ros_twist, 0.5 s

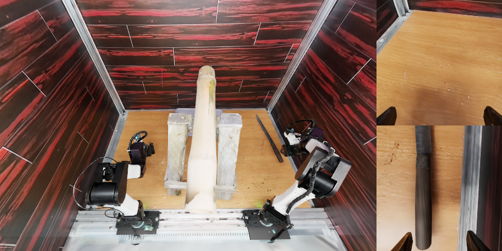R 326 -516 82, 41 -6 -91, 6 -99 9, 54. L 379 338 80, 86 21 -46, 23 -97 -1, 90. Camera -118 58 878, 63 0 -78, -1 -100 -1

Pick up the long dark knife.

right_twist: {linear: {x: 0.001, y: 0.003, z: 0.001}, angular: {x: 0.00, y: 0.00, z: 0.00}}
right_gripper: {position: 0.054}
left_twist: {linear: {x: 0.000, y: 0.000, z: 0.000}, angular: {x: 0.00, y: 0.00, z: 0.00}}
left_gripper: {position: 0.090}
